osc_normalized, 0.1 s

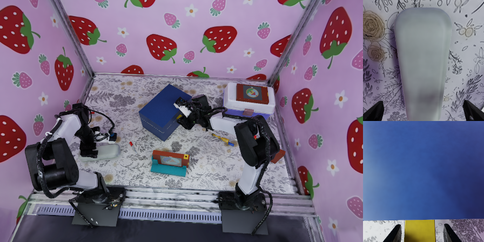R 369 -29 94, 42 60 -68, 82 -57 0, 47. L 197 364 77, -1 0 -100, -98 -19 1, 89. Camera -194 -42 911, 56 1 -83, 4 -100 1

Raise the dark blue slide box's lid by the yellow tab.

[0.003, 0.002, 0.004, 0.000, 0.000, 0.000, 0.00, 0.000, 0.000, 0.000, 0.000, 0.000, 0.000, -0.95]
